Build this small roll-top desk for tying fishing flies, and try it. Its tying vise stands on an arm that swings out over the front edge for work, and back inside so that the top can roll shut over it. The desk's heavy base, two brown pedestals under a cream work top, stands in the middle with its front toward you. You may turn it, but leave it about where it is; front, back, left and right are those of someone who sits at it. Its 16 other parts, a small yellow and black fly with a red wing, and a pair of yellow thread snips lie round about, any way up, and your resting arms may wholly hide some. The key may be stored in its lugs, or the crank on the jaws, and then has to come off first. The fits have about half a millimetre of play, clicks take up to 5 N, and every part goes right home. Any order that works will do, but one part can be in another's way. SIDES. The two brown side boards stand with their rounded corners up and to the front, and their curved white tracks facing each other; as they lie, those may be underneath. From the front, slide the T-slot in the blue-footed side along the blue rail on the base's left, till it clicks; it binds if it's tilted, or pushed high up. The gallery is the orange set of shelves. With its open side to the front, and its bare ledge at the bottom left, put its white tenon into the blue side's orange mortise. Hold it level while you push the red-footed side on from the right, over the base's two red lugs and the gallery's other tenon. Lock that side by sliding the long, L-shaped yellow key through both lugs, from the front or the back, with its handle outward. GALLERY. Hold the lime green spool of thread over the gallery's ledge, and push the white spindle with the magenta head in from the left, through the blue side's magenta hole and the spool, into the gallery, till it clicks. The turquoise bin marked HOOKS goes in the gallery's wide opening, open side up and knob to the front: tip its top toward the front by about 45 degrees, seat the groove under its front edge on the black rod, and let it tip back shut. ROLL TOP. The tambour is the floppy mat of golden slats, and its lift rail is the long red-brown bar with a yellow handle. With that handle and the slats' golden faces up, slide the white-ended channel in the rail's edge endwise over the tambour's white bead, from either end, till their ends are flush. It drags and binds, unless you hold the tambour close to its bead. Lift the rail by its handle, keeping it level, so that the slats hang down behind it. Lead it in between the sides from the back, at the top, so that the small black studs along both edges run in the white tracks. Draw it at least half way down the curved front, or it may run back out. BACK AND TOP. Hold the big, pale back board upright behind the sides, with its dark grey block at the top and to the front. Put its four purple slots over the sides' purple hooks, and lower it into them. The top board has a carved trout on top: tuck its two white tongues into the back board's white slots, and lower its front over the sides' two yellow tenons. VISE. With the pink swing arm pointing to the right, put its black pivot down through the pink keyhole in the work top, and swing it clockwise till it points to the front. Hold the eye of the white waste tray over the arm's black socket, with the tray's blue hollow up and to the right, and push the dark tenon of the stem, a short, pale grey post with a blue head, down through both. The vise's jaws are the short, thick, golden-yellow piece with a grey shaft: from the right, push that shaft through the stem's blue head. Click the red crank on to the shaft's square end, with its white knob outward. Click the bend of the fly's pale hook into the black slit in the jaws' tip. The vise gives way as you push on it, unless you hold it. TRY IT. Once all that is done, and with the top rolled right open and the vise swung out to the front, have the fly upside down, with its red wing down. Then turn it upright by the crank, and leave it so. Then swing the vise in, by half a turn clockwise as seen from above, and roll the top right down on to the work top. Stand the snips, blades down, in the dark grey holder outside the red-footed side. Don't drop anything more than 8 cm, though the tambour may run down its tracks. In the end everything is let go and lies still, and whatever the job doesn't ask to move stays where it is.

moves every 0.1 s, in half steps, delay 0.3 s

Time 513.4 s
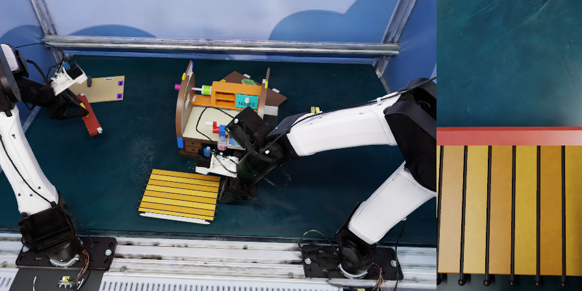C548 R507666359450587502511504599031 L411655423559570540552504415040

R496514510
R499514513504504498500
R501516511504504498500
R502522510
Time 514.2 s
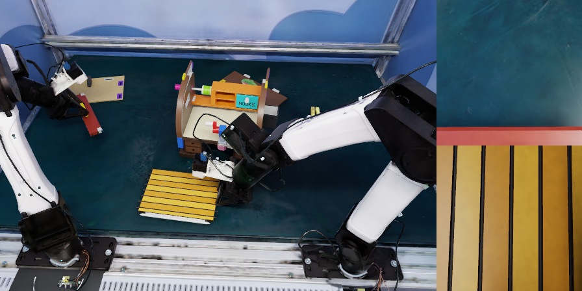C548 R505670360450586503511503599031 L411655423559570540552504415040

R503506508
R503504508
R503504508
R503504506
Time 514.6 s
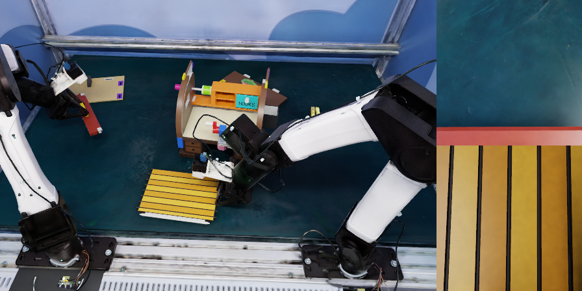C548 R505670360449586503511503599031 L411655423559570540552504415040

R502502504
hold
hold
hold
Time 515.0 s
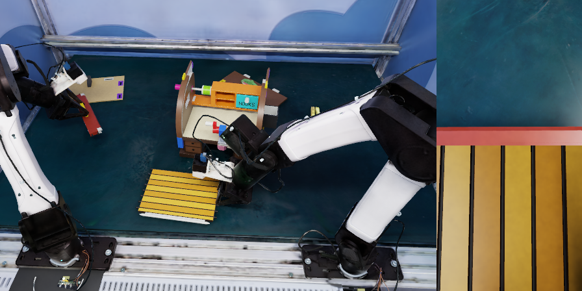C548 R505671361451587505513502599031 L411655423559570540552504415040

R500500500500500500469
R500500500500500500469
R500500500500500500479
R500500500500500500479
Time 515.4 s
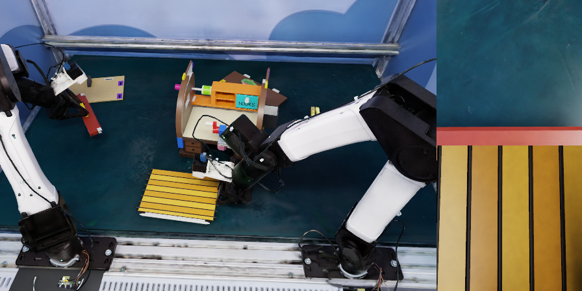C548 R505671361451587505513501599026 L411655423559570540552504415040

R500500500500500500479
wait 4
R492500500500506500490
R485500502500514500490
R475500504500520500490
R472500504500522500490
R469498507500524500490
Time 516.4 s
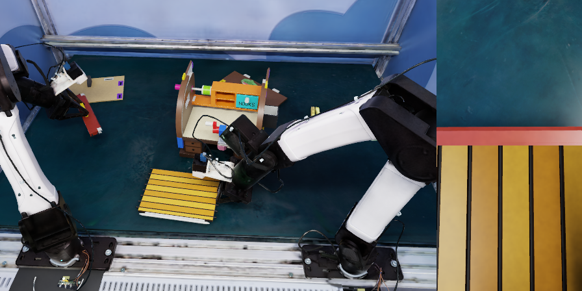C548 R505671361451587506514501599021 L411655423559570540552504415040

R471498509500526500490
R469498510500526500490
R469500510500526500490
R468500512500526500490
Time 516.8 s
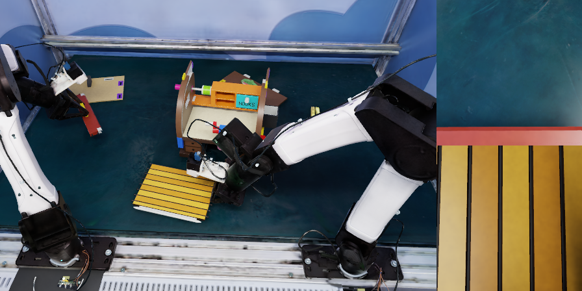C548 R502671361451587511524501597021 L411655423559570540552504415040

R467498510500526500490
R467498510500526500490
R467498510500526500490
R467498510500528500490
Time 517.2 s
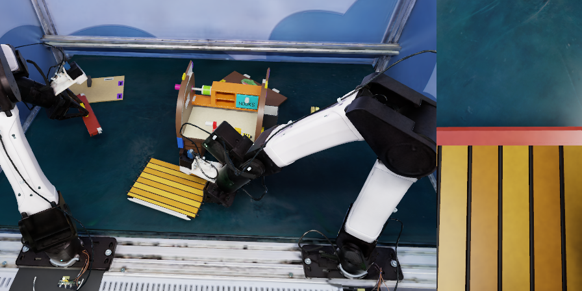C548 R497671362453587516535501594021 L411655423559570540552504415040

R465500512500528500490
R467500513500528500490
R468500512500528500490
R468500512499526499490
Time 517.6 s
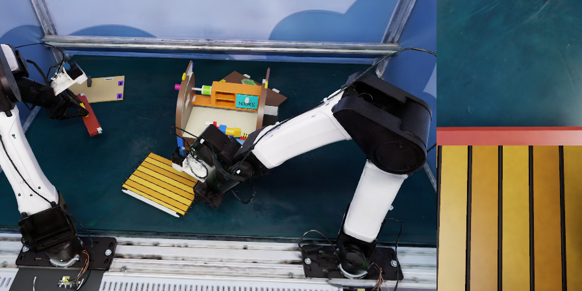C548 R492671363455587521545501589021 L411655423559570540552504415040

R469498510499526499490
R469500510499526499490
R468500509500526497490
R467500510500526497490
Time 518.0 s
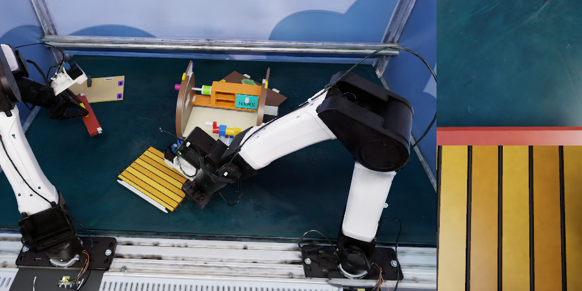C548 R487671364457586527556502583021 L411655423559570540552504415040

R467500510500526497490
R469500510500528497490
R469500510501528499490
R469500513501528499490
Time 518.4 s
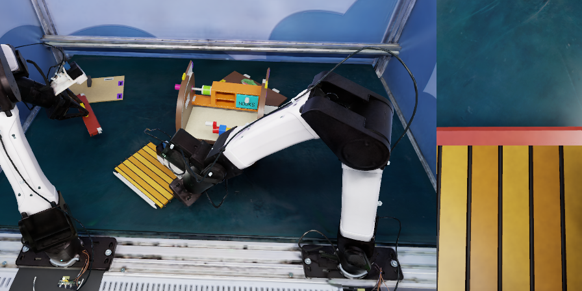C548 R482671366461587531565502576021 L411655423559570540552504415040

R469500513500526497490
R469500513500526497490
R474500511500522497490
R482500508501520496490
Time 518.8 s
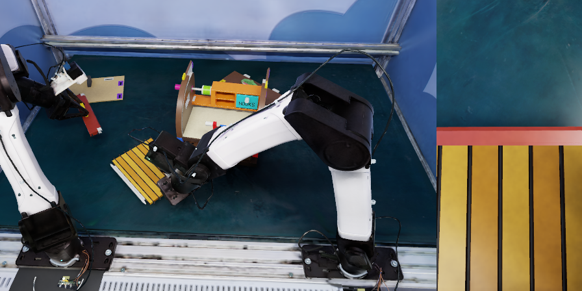C548 R476671367465587536575503566021 L411655423559570540552504415040

R492500506501514496490
R493500507501514496490
R493500507501514496490
R489500509503514494490
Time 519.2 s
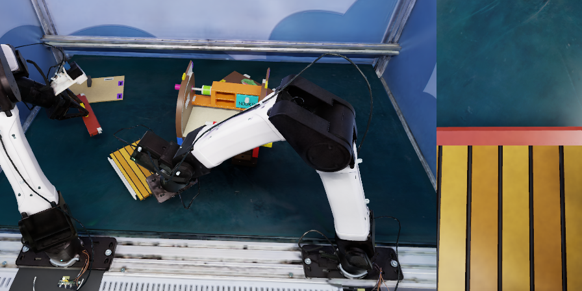C548 R471671368468587538580503560021 L411655423559570540552504415040

R489500509503514494490
R493500507503512494490
R500500506503508494490
R504500504503506494490
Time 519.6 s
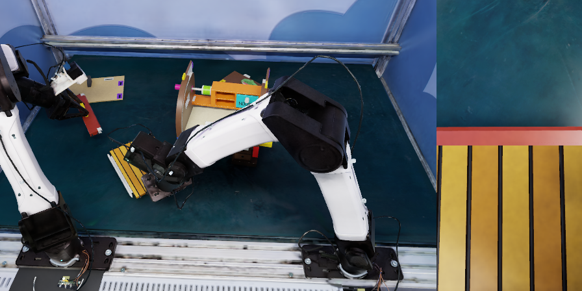C548 R469671369470587540583504556021 L411655423559570540552504415040

R504500504503504494490
R504500504503504494490
R504500504503504494490
R506500503
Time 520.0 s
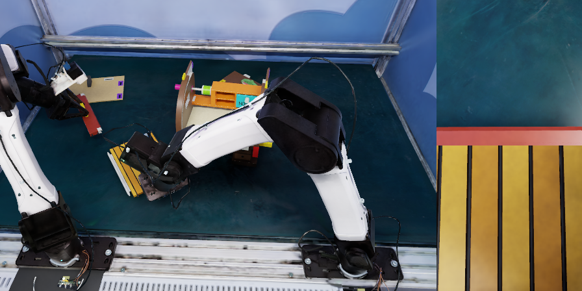C548 R468671369471587540584504553021 L411655423559570540552504415040

R506500503
R506500503
hold
hold
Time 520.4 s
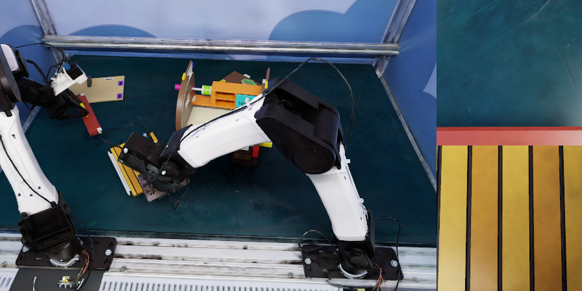C548 R468671370473587541585502552021 L411655423559570540552504415040

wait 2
R499500501500498500514
R497500500500498500510
R499500499500498500509
R494498500
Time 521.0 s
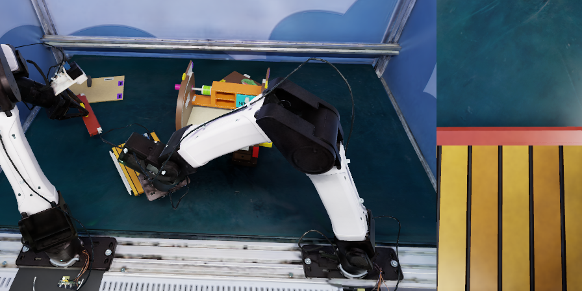C548 R469671370474587542585501552022 L411655423559570540552504415040

R494496500
R496496502
R494498500
R494498500
R494498500
R494498500
R494498500
R497498500
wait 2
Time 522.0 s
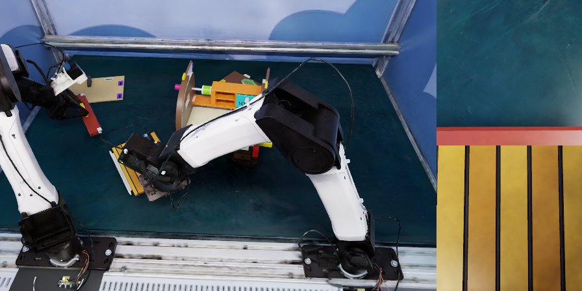C548 R469671370474587542585500552031 L411655423559570540552504415040

hold
hold
R501478499 L505512494
R501456499 L509524487
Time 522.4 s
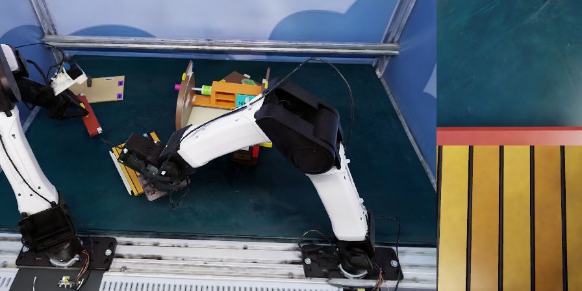C548 R469671370473587542585501552031 L411655423559570540552504415040

R495440493503500503500 L512530484
R489426488506500505500 L511522488
R479438476512502508500 L507510498504502501490
R470450468516502512500 L506504503506502503490
R473466470516504512500 L504498504506502503490
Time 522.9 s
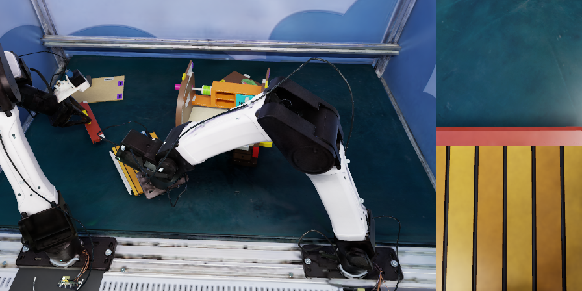C548 R468668370473587542585501553031 L413661420560571537552501415040

R476474479516506512500 L507506498
R481478491516508512500 L507508498
R484484494515510511500 L507510498
R489488498510508509500 L504502501
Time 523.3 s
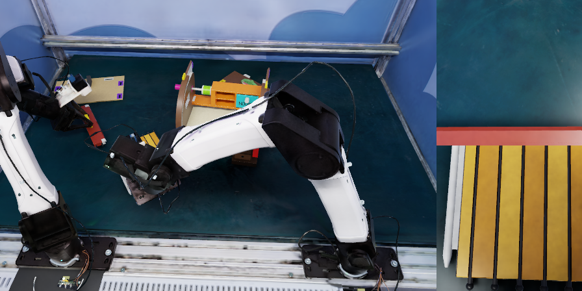C548 R463664364469584545583500555031 L413662419560571538552502414040

R493494499507508507500 L504502501
R494498500507506504500 L504504501
R496500499507506504500 L506508500
R494502495507506504500 L506510500
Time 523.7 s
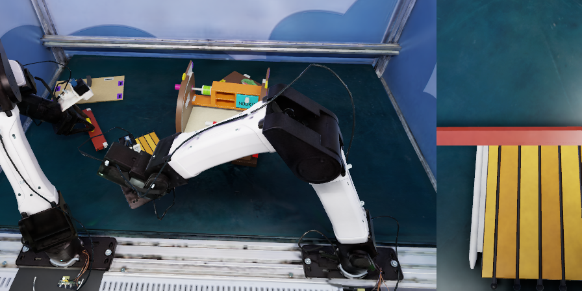C548 R460662363466580550584501554031 L414665418560571538552502414040

R494502495506506503500 L504508501
R498502496506506503500 L503504503
R500502500504506501500 L503500503
R500500503504506501500 L503498503
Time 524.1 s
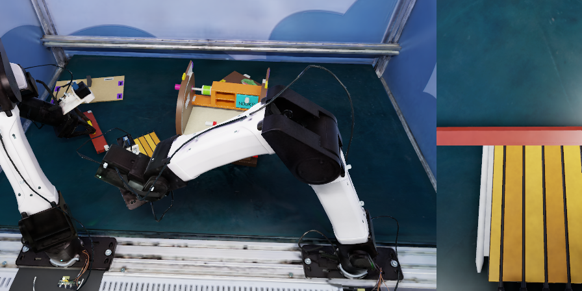C548 R459661362465578552584502554031 L414667418560570538551502414040

R501500501504504501500 L503498503
L503498503
hold
hold
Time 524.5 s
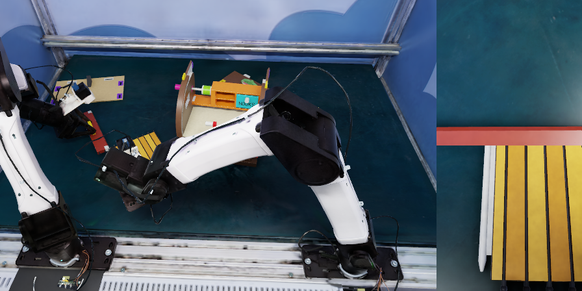C548 R459662362465578553584501553031 L414667418560570538551503414040

hold
R503502500
R503504500
R503504500
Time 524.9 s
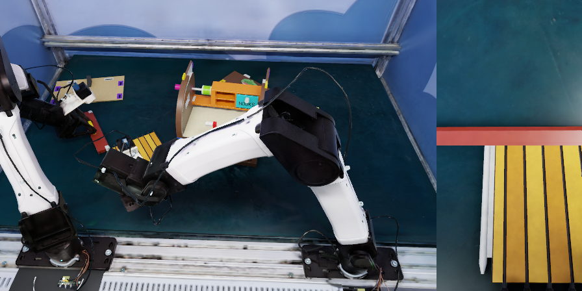C548 R458661362465576555585501552031 L415667418560570538551503414040

R503504500
R503504500
R503514500499500499468 L500500500
R501524499499500499468 L501500499
R503534500499500499488
R504538498 L500500497
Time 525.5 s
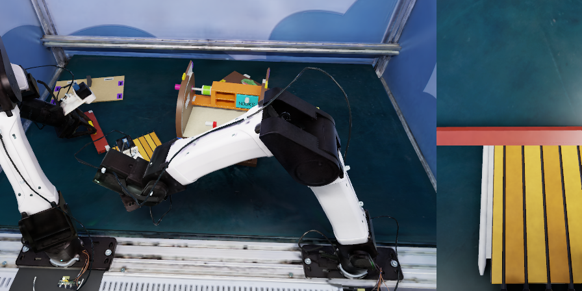C548 R458661362465576555585501552021 L415667418560570539551503414040

R501534501 L501502496
R499526504 L501502496
R497516506 L501502496
R496514510 L501502496
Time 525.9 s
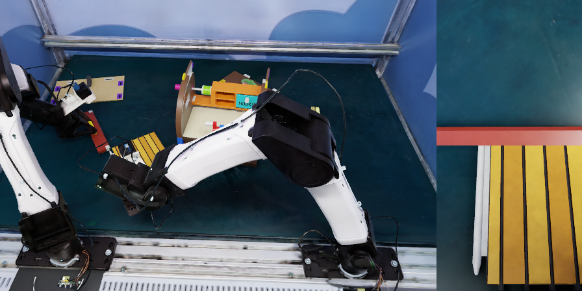C548 R459666362466577555585500552000 L415667418560570539551504414040

R496512513 L501504496
R496512510 L501504496
R495508514 L501504496
R492504517 L500504494
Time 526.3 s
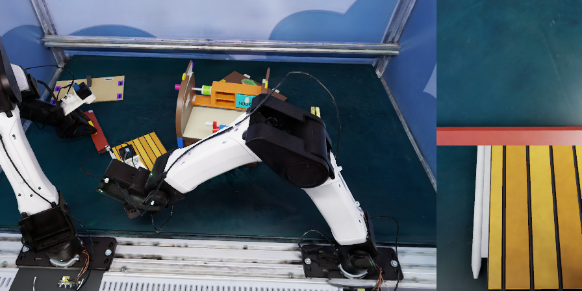C548 R458669362466576555585501552000 L415667418560570539552504414040

R491502519 L500504494
R491496516 L498502496
R491494513
R493494510
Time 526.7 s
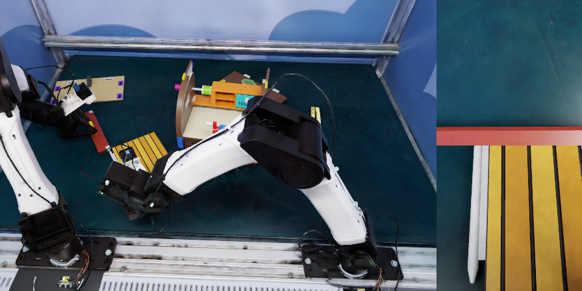C548 R458671363466576555586500552000 L415667417560570539552504414040

R493494510
R493494510
R493496507
R494496503
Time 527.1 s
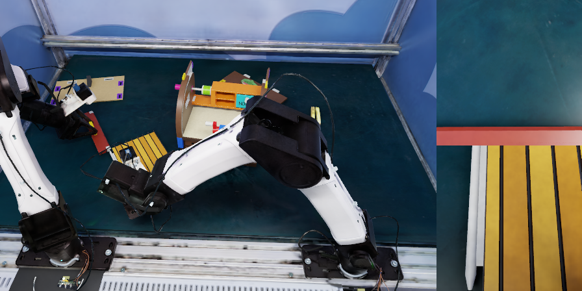C548 R458671363466576555586500552000 L415667417560570539552503414040

hold
hold
hold
hold
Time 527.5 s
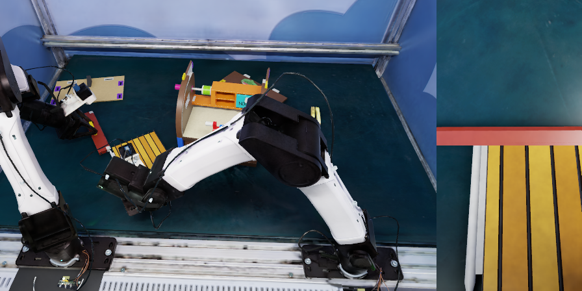C548 R457670365466576555585501552000 L415667417560570539552503414040

L501502496
L502502491
L505502488
L506502487
L508502488
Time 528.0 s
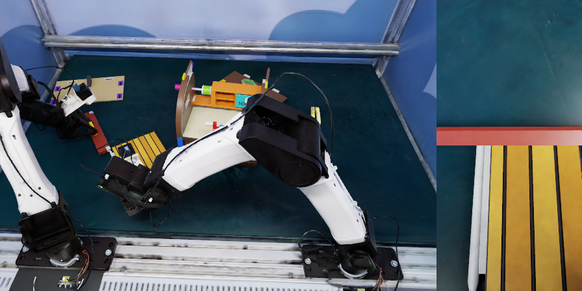C548 R457670364465577554585502552000 L416667417560570539551503414040

L508502488
L508502488
L509504487
L512504484
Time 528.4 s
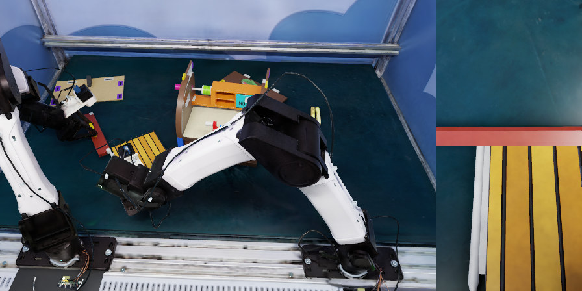C548 R457670364465577554585502552000 L416667415560570539551504414040

L515506481494498497490
L516506477493498496490
L518506474491498495490
L517508475490498493490
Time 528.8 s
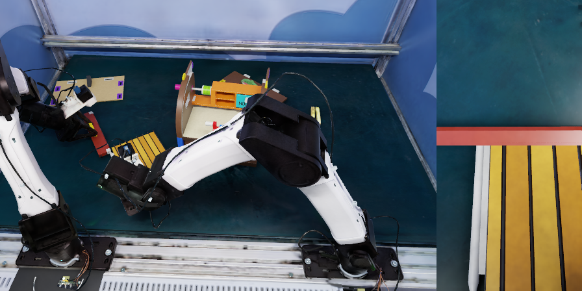C548 R457670364465577554585502552000 L416666415558570541551508414040

L517510475487498494490
L519512476485498492490
L519512476485498492490
L519512476485500492490
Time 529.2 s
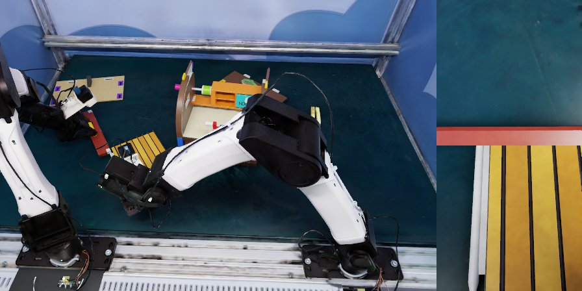C548 R457670364465577554585502552000 L416665415557570543551511415040

L519512476485500492490
L519512476485500492490
L517510478488500492490
L517510478488500492490
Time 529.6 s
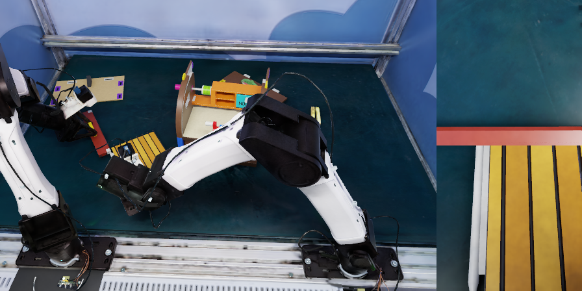C548 R457670364465577554585502552000 L416665415557570543552510415040

L517510478488500492490
L512506487491502495490
L497498506
L496498507
